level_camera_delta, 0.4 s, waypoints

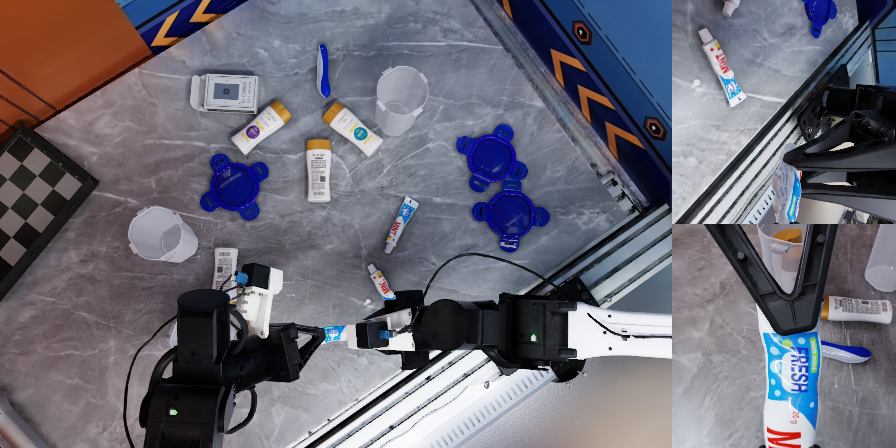R 35 844 -31, -84 54 -6, -8 0 100, 14. L -27 810 -37, 73 64 24, 65 -76 5, 2. Camera 1023, 0 99 14, 100 0 0

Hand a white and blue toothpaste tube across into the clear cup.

R500500500500500500528 L498500500501499501498
